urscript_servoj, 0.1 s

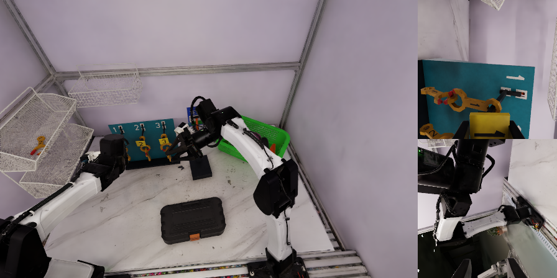R joints 26 111 117 -72 -70 31, 292 27 325, -30 90 -32, -1 -34 -94, 33. L joints -17 82 60 -7 -35 -100, 432 268 238, 86 32 -40, 42 2 91, 31. Camera -126 -65 822, 69 -5 -72, -8 -100 -1
servoj([0.4565, 1.9418, 2.0458, -1.2507, -1.2159, 0.5453]) # right
rq_move(164) # right
servoj([-0.3045, 1.4297, 1.0491, -0.1156, -0.6040, -1.7489]) # left
rq_move(169) # left

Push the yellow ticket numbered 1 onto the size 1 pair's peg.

rq_move(163) # right
servoj([-0.3197, 1.4067, 0.8368, 0.2553, -0.6325, -1.6658]) # left
rq_move(255) # left
